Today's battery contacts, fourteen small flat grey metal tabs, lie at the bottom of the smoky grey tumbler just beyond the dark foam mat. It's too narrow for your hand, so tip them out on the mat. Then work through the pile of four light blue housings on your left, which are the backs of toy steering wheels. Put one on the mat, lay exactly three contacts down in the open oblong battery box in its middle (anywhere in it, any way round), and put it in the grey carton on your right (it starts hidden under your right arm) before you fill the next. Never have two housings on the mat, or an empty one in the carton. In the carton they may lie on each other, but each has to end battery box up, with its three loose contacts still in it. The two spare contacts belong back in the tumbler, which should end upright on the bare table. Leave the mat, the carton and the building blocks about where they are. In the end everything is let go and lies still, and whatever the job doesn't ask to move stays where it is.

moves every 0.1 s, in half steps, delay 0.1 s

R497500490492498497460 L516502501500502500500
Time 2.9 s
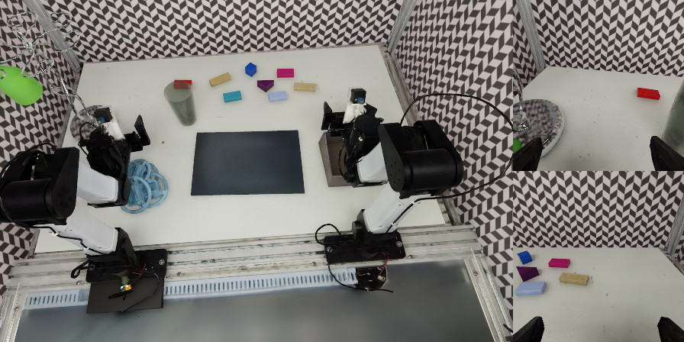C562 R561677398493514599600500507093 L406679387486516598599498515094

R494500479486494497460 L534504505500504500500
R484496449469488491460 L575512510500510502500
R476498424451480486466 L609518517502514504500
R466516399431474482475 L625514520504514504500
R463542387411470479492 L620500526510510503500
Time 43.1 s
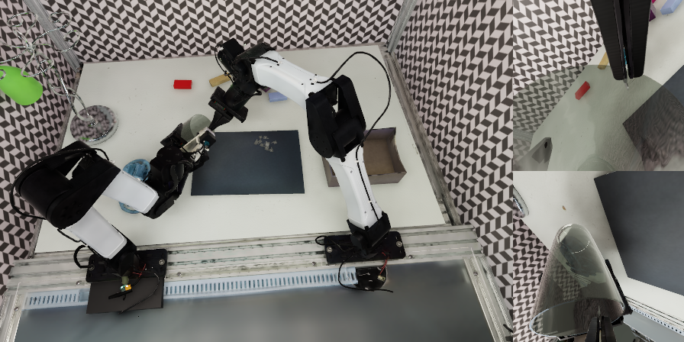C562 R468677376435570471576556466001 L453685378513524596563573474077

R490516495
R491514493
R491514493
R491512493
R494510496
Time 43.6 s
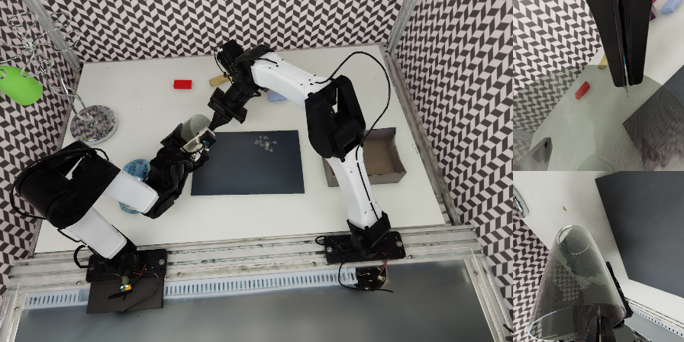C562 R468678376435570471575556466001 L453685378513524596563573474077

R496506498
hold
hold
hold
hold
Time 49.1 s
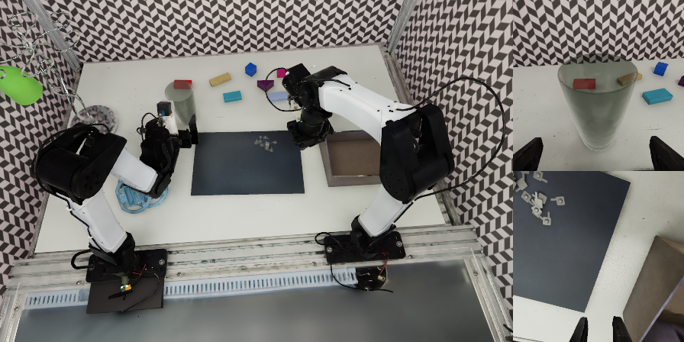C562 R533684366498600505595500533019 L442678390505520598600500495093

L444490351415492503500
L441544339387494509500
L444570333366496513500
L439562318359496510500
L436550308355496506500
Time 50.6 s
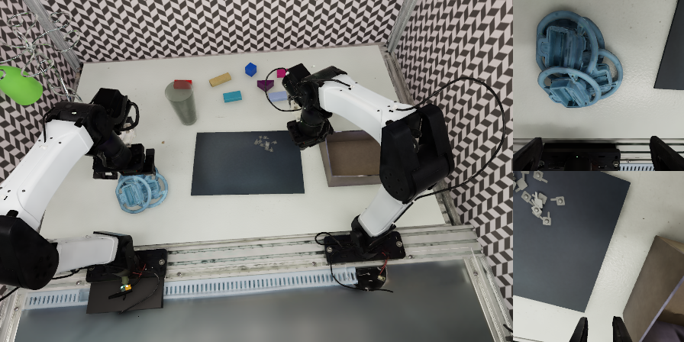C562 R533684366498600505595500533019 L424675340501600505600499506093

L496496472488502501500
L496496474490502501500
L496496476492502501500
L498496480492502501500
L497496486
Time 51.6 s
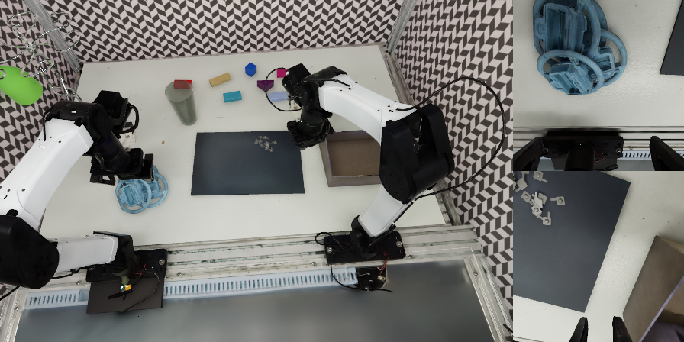C562 R533684366498600505595500533019 L423675336500600499600500505093

L498502502506508500491
L494506501508516503491
L486518499515538507494
L480534496519556512500
L472544496523572516500
L470544503527582518500
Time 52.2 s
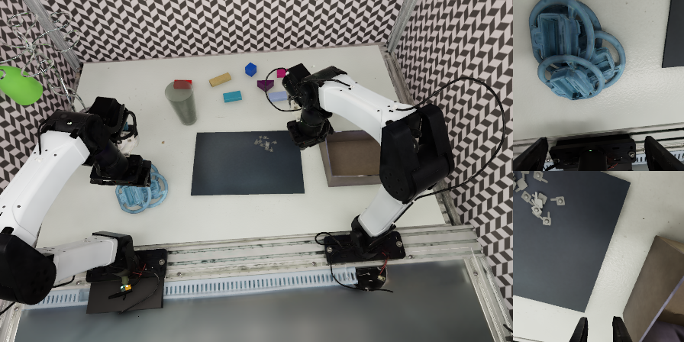C562 R533684366498600505595500533019 L422677334500600506599501487084

L469544509531588519500
L471544512530592521500
L473542514532594521500
L475542516532596521500
L477540516530594521500
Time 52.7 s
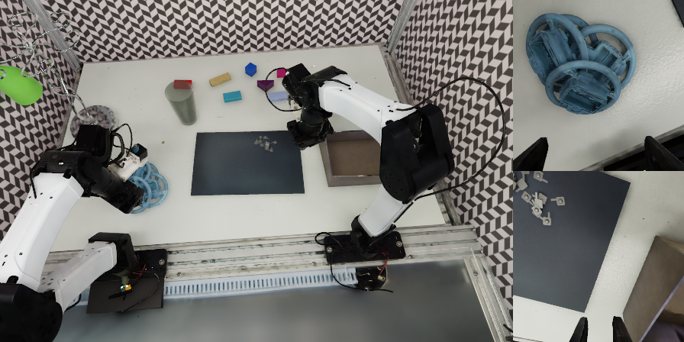C562 R533684366498600505595500533019 L415684332498597524580516442084

L483538515531594519500
L493532517527586516500
L499528516523578512500
L504518518519564510500
L507516517516548505500
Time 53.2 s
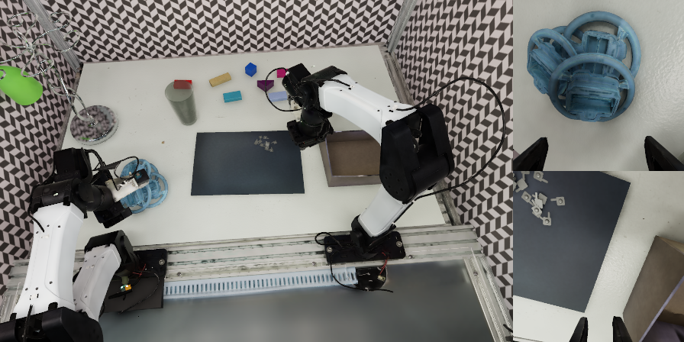C562 R533684366498600505595500533019 L409690331501592538546533418084

L511512515512534503500
L511510513508522499500
L509510511504512498500
L507510509504506496500
L507510507502504496500
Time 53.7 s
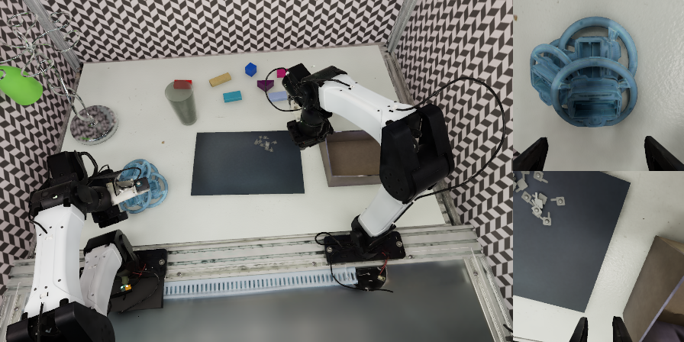C562 R533684366498600505595500533019 L409690332505591542531538413084

L507510507502504496500
L506510504
L504506504
L504504502
hold
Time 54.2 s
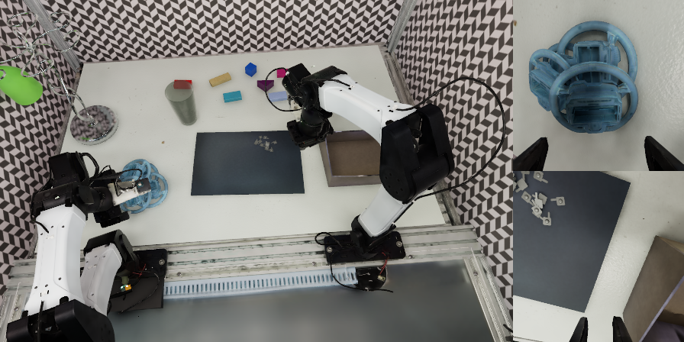C562 R533684366498600505595500533019 L410692333507590543530539413084

hold
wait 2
L500504502
L502510504
L501522510502498500500
L503530516
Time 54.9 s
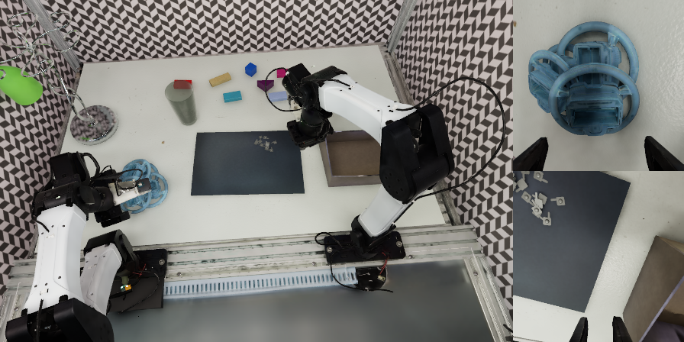C562 R533684366498600505595500533019 L411693334507590543530539413084

L500532522504496500500
L496528526506496500500
L492522525506494502500
L492516523506496504500
L494510522506496504500
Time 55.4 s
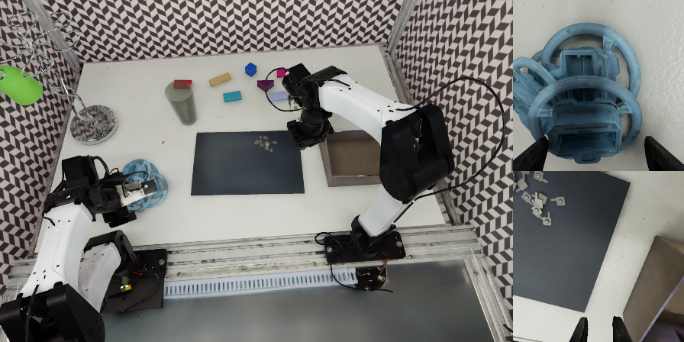C562 R533684366498600505595500533019 L412700336509590542530538413084

L493506517506496504500
L491502511504496504500
L489500507504496504500
L492498505
L492500501
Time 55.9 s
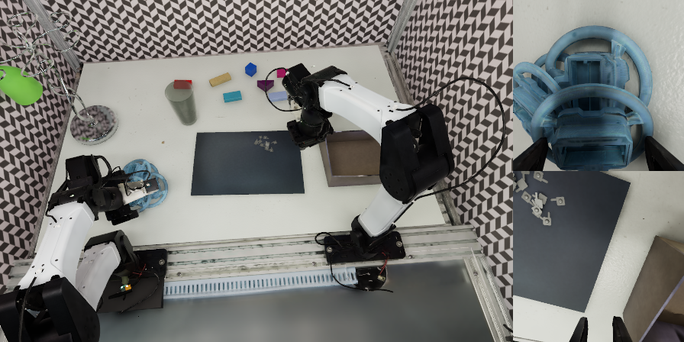C562 R533684366498600505595500533019 L412701338509589544530540413084

L492500501
L492500499
L494500500
hold
hold
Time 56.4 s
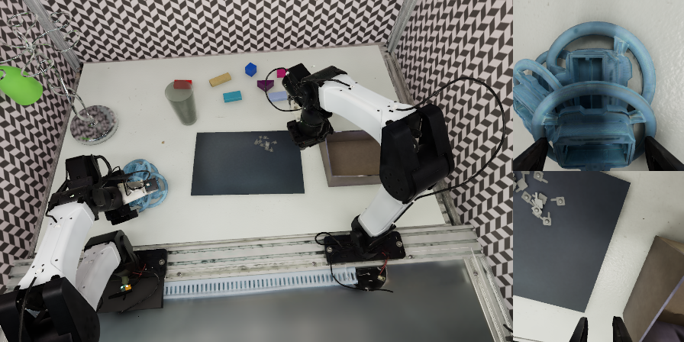C562 R533684366498600505595500533019 L411701338507589545530541414084

hold
hold
L502500500500500500494
L502500500500500500494
L500500500500500500488
L500500500498500500488
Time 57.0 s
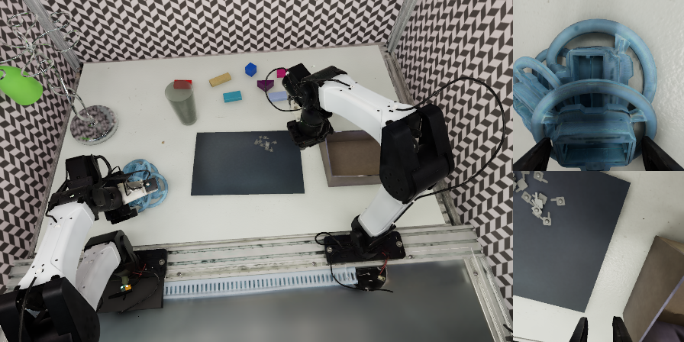C562 R533684366498600505595500533019 L411701338507589544531541414076

L500500500500500500488
L500498500500500500488
L500496500500500500488
L500498500500500500488
L500488494500500500488
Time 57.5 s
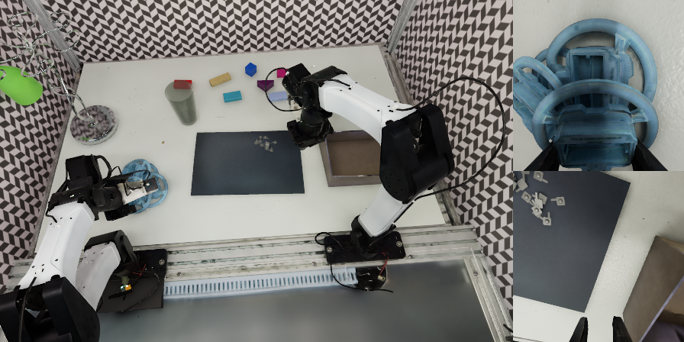C562 R533684366498600505595500533019 L411701338506589544531541414059

L499480490500500500494
L498458478498500500494
L497438470498502500494
L523438486494504501504
L554458496486508499500
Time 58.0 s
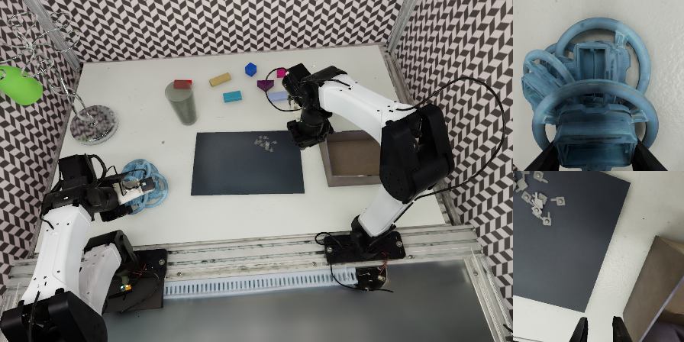C562 R533684366498600505595500533019 L410695336505589546532542415059

L601482516474510500500
L614496534467500505500
L624496554469492509500
L622494572477484510500
L628494583483482509500
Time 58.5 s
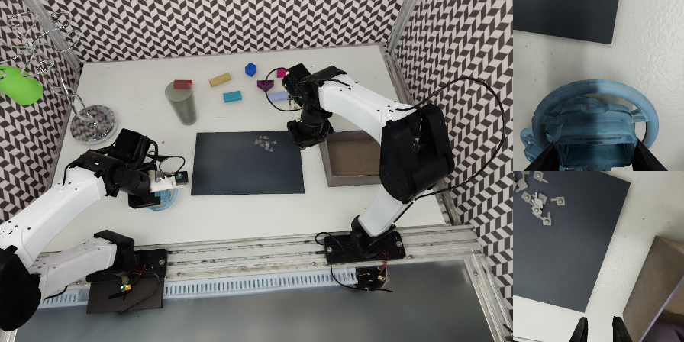C562 R533684366498600505595500533019 L434694339508597522514521403059

L636496583484486505500
L640504576480492504500
L637512568475496506500
L620522548473500506500
L604530533473502506500
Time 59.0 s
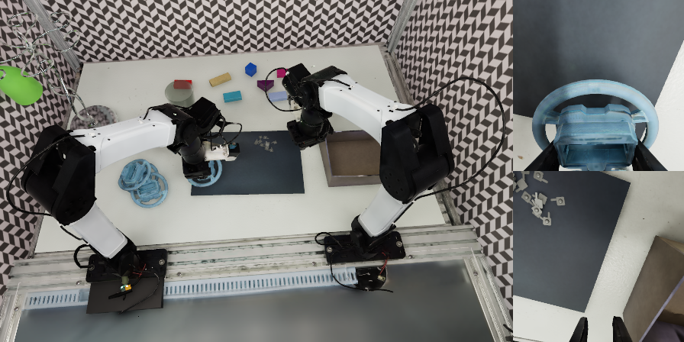C562 R533684366498600505595500533019 L463696357502599510515509402059

L558540507477500506500
L523548490484500505500
L499542482488500503500
L497534484492500501500
L499530488494500501500
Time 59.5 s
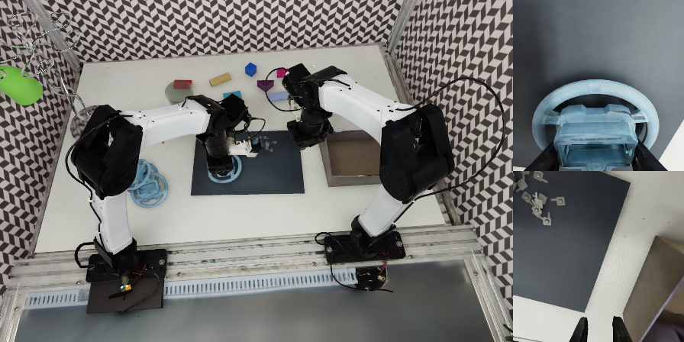C562 R533684366498600505595500533019 L474703361501600502514502401059

L499526490494500501500
L499520490494500501500
L499516490494500501500
L497514488494502503500
L497514488492502503500
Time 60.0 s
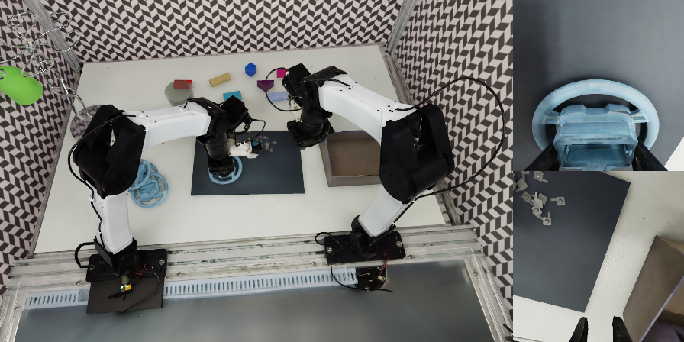C562 R533684366498600505595500533019 L474705362501600502515502401059

L495514488492502503500
L497512488494502503500
L497506490
L497506490
L497506492
L497506492
L497506492
L497504492
L497504492
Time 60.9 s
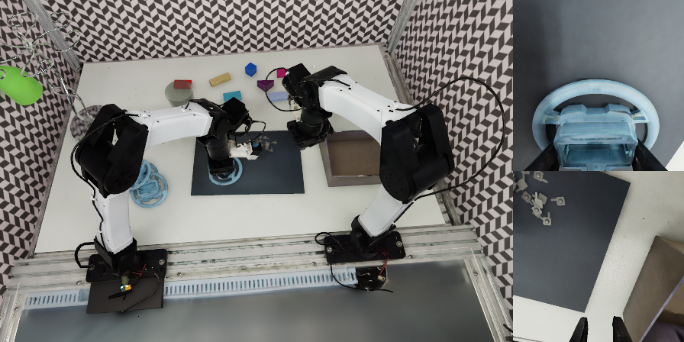C562 R533684366498600505595500533019 L474706361500600500515500401059

L497502494
L496502496
L498502498
hold
hold
R500500500500500500509 L498500498498500500525
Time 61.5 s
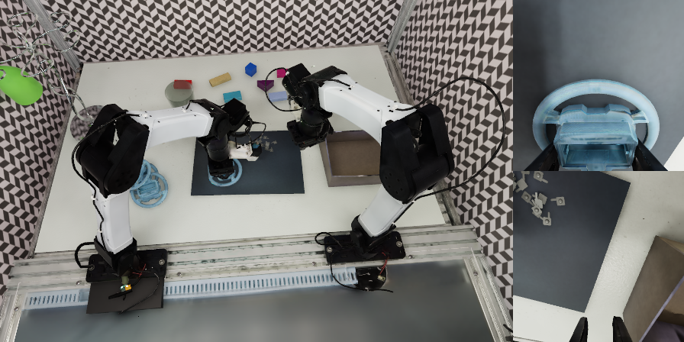C562 R533684366498600505595500533019 L474706360500600500514500401059

R500500500500500500509 L498500498498500500525
R500500498500500500505 L500498504502498500516
L501500516506498499500
L499490518506498499500
L501480518506498499500
R496504504500512500500 L501454516506498499500
R491506509498524500500 L501428516506498499500
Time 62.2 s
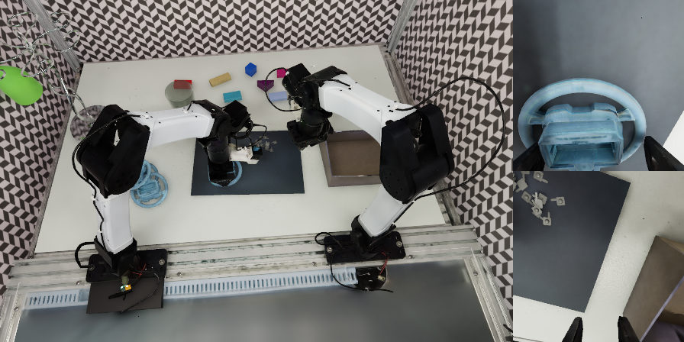C562 R533684366498600505595500532027 L474706358499600496513496401083

R478516522496554500500 L499414518508496499500
R465522533496580502500 L498408520510494497500
R455526540496602502500 L467408507510472495500
R452528542498616502500 L438404497512452495500
R450526546500624502500 L409400488514430495500
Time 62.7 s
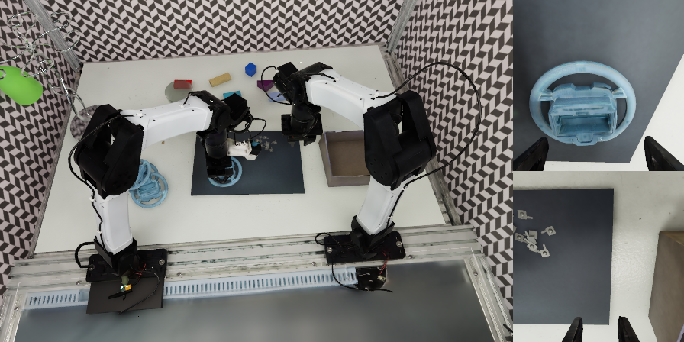C562 R528689371500600501600500495027 L471698357497600493518494402083

R452528544498628502500 L393406479512418497500
R452528544498630502500 L390418475510410499500
R452532542496632502500 L390426473510408499500
R455542536496624502500 L390434473508406501500
R457552531494616501500 L390438471510408501500
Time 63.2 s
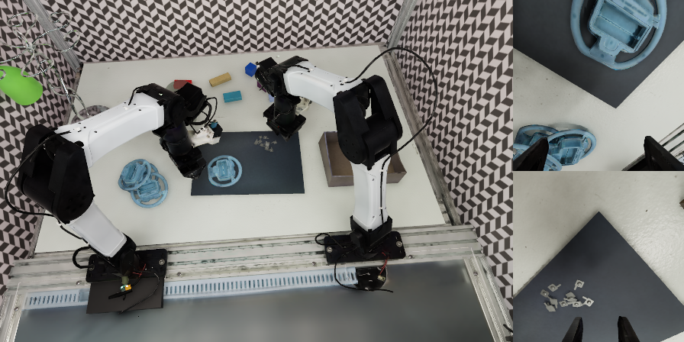C562 R518695381500600501569501428027 L451686351500600495564496423083

R475556516496582500500 L390444471510408501500
R485554507498552500500 L388450467510408501500
R494540500500526500500 L394456469508412503500
R497534494498514498500 L400460470508418503500
R501532490496506498500 L416466475508430503500
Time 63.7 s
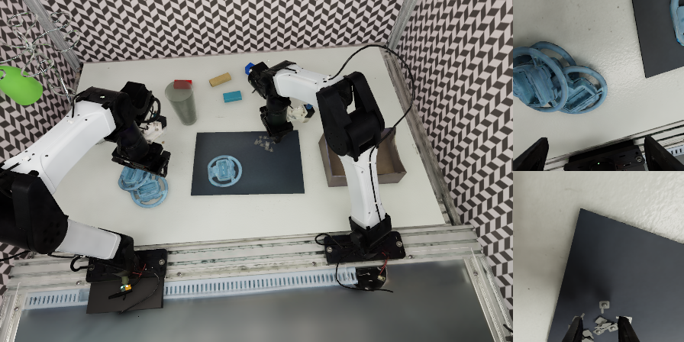C562 R513703385499600501534501406027 L429679345501600496596498471083

R503532488496504496500 L430468476510442503500
R503530486 L451472484510458503500
R503528486496502496500 L467474489510472503500
R503522488496500496500 L480478496510484503500
R505516486496500496500 L488480499510490503500
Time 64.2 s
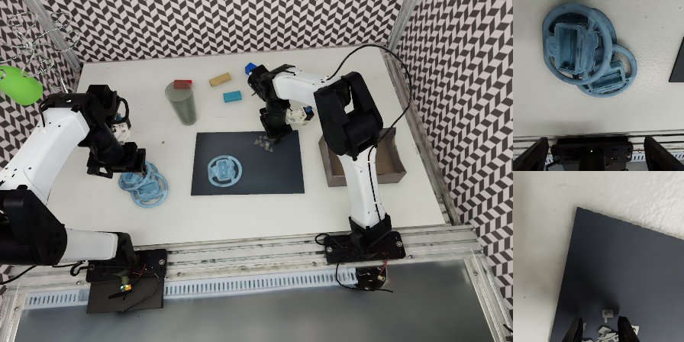C562 R513705385498600501532502405027 L418677341502600495600498501083

R505514486494500496500 L492480501512494503500
R505514486494500496500 L492480501512494503500
R505514486494500496500 L492480501512494503500
R507514487494500496500 L492480501512494503500
R507514487495500494500 L494482501510496503500
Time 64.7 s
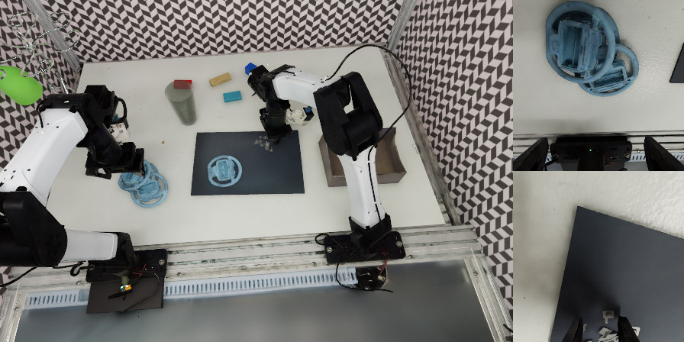C562 R512705385498600501532502405027 L417676341502600497600498504083

R505512486494500496500 L496490504506498502500
R505510486496500496500 L496496504
R507506489 L496496506
R507502493 L498498506
R504500496 L498496506
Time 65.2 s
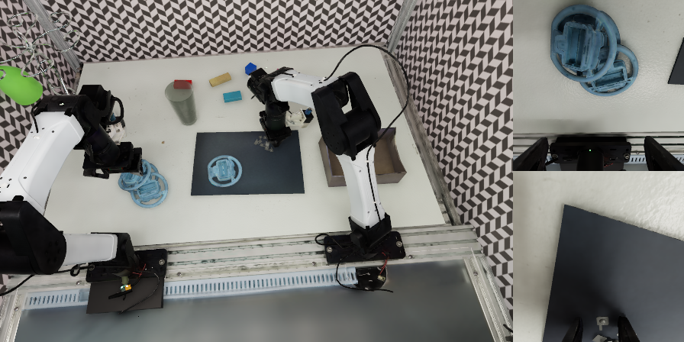C562 R513707384499600499532500405027 L417675341502600499600499505083

R504500496 L500496506
R504500496 L500496504
R504500496 L500498504
R504500496
R504500496
R504500496
R504500496
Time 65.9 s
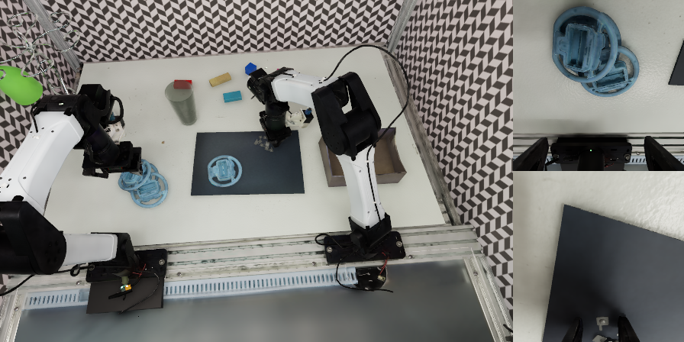C562 R513707384499600500532500405028 L417675341501600500600499505083

R504500496
R504500496
R504498496498500498494 L500502504500508498500
R504498496498500498494 L498506506502516498500
R504498496498500498488 L495514514504538494500
R502498496498500498488 L492520519505558492500
R502496498498500500489 L490530523505576488500
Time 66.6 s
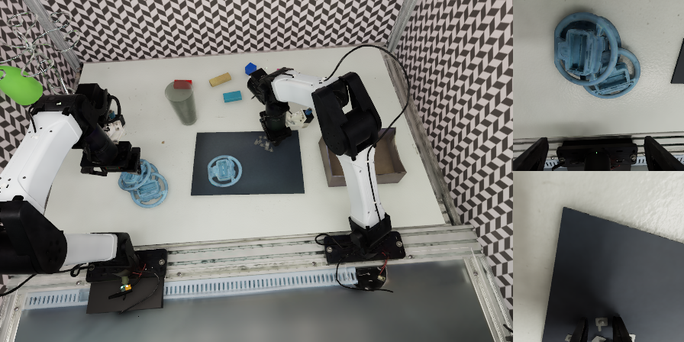C562 R513707384500600500532500405016 L415675342501600502600499497083

R500494500498500500492 L492538523505588488500
R498486502500500502494 L496542522505594486500
R493478507504500502495 L498542522505598484500
R489450515506500504495 L498540522505600484500
R484422521509500507495 L498540522507602483500
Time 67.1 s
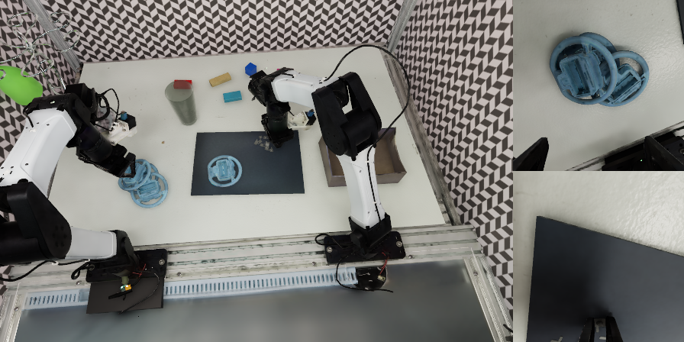C562 R515707381504600494532494405008 L411679347507600503587495451083

R470404522511490509504 L500540520507602483500
R458398517513482511500 L502538522507602483500
R419420487513450511500 L502538522508602481500
R383442462511422511500 L502534524510600481500
R356462444509398513500 L500528528512596481500
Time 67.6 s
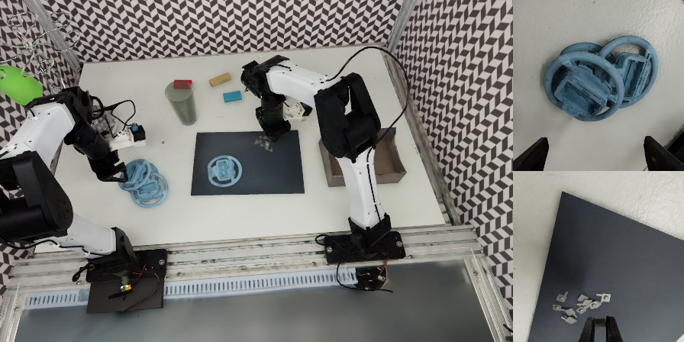C562 R510697378505600494543493410008 L407686351514599497545491411083

R344472443507388513500 L502524528514592481500
R350488449505388510500 L504520522511580483500
R356504450503388508500 L507518517509568483500
R391524465503412508500 L509514509505550484500
R421538481503436508500 L512510505503538486500
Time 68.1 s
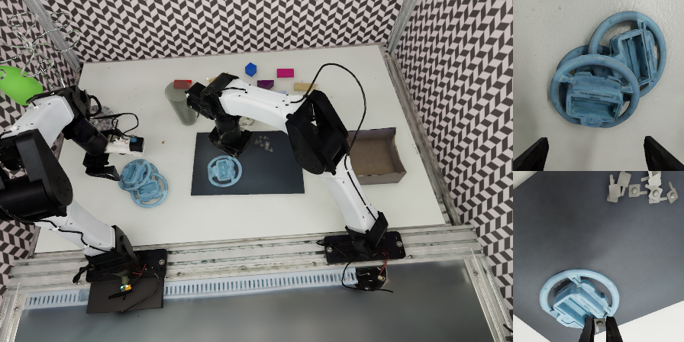C562 R482694363504600497591495458008 L404691356518598494499494400083

R453536504505464508500 L512508501501524488500
R464530523507482513500 L514506499501514490500
R468518527507490515500 L514504497499508490500
R470510528507494515500 L514506495497504490500
R468504527507496515500 L514504495497502490500
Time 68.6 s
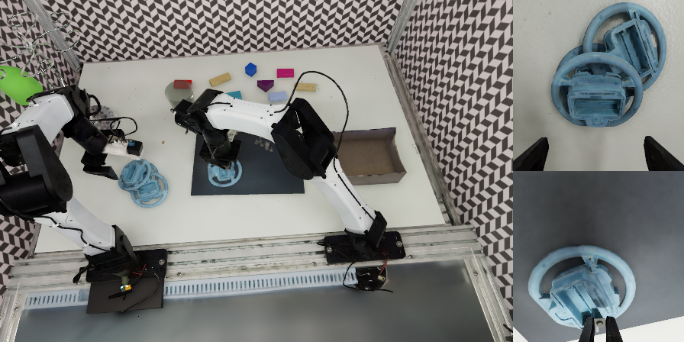C562 R478700359507600495597492478008 L404691357519598494486497401083

R470504526507498515500 L512504495497502492500
R470504526507498513500 L510502495497500494500
R474504522507500513500 L506502495
R479500516505500510500 L504500494
R483494513503500508500 L502500494
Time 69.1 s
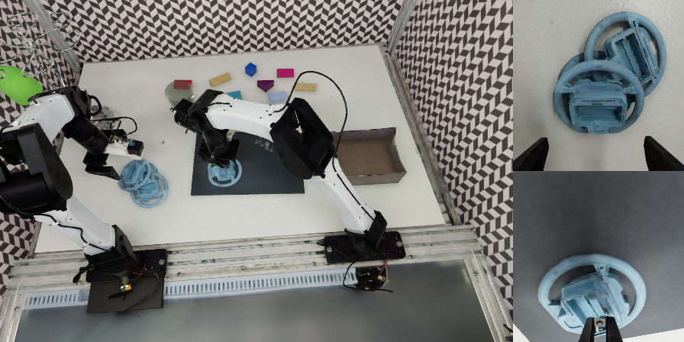C562 R476701361504600497598496479008 L405692357523597493485497401083

R490494505 L500500496
R494494501
R498498498
hold
hold
hold
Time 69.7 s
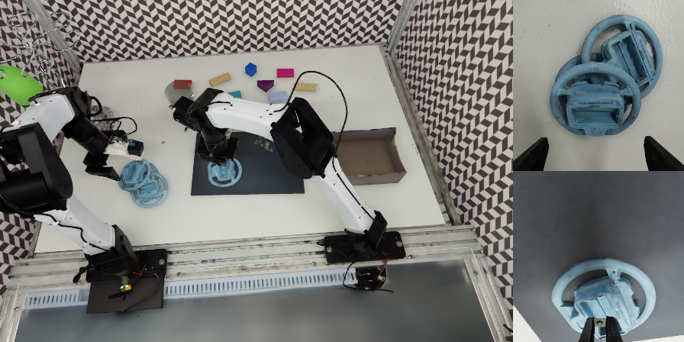C562 R475701362501600499598499480008 L406692356523597492485496401083

R500498498500500500514 L500504500
R500498498500500500508 L502510500
R500488498 L506522500
R500480498 L510534499
R511468509500484500500 L512542499
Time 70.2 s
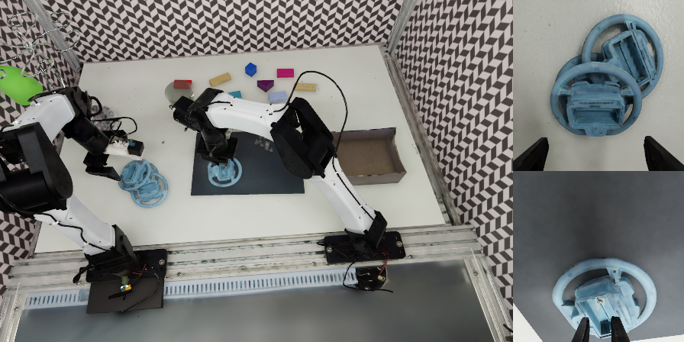C562 R474700362500600499598500480016 L406692356523597492485496401083

R525462516500468498500 L512544497
R550470530498438496500 L512540501
R567478544500414498500 L510534503
R574482552500396500500 L510528503
R576482552502384500500 L508522503
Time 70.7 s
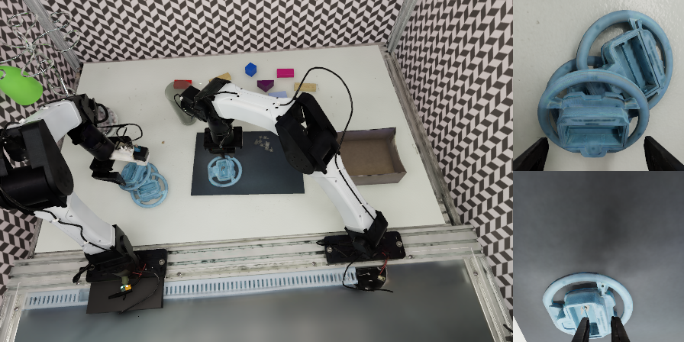C562 R481699368502600497600498507016 L407698356523597491486495401083

R566478554504378504500 L508518501
R562478553503374506500 L506514499
R562478553503372508500 L506512499
R562480555503372508500 L506512497
R560482553505378506500 L506512497
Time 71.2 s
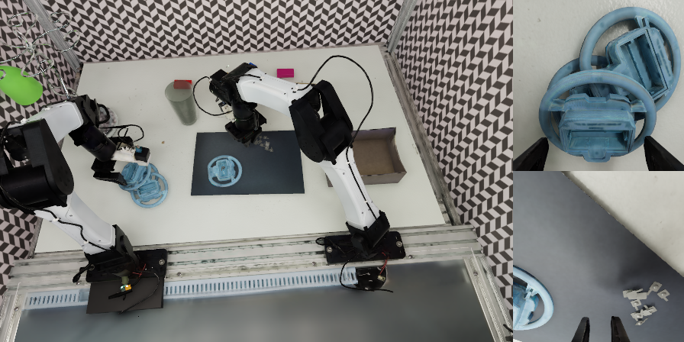C562 R495700381504600495573501569016 L407700356523597493486496401083

R556482549505382506500 L506510497
R543494538505400506500 L504506498
R534502529505416506500
R517508515506444504500
R505510506506464502500
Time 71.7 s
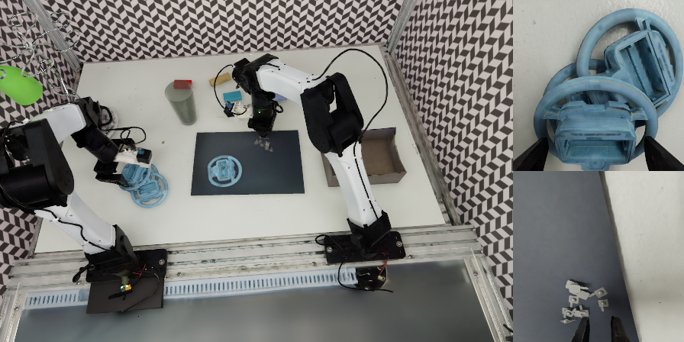C562 R506702390503600495523504597016 L408701356523597492486496401083

R498502502506480502500
R498496500504490502500
R500492498504494502500
R500492496
R502492494
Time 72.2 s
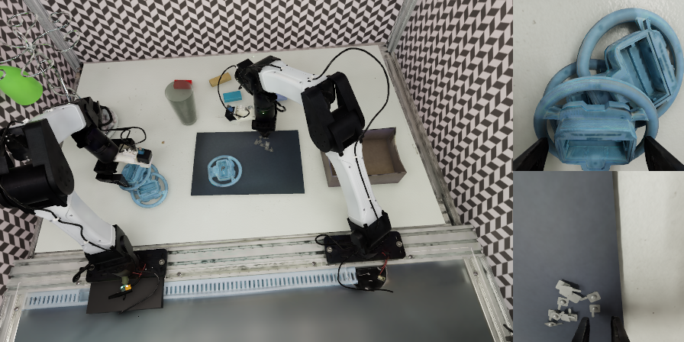C562 R506704391502600497512503599016 L408701356523597492486496401083

R502490494
R500488496
R498482500
R498484502
R498490500
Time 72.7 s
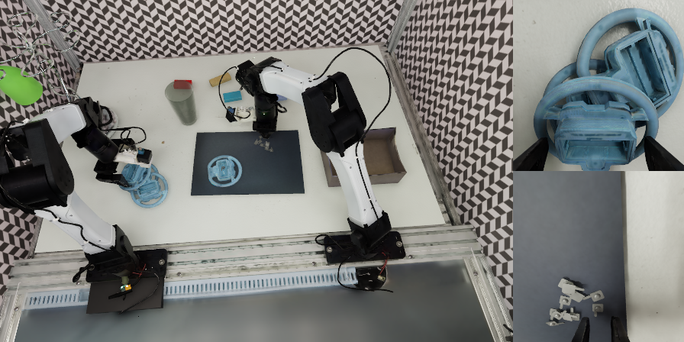C562 R506703391502600498511502599016 L408701356523597492486496401083

hold
R500506498
R500506498
R500506498
R500506498
R500506498
R500506498
R500504498
R500504498
R500504500
R502508498 L500498500500500500494
R502514496 L500498500500500500494
R504520494 L500498500500500500488
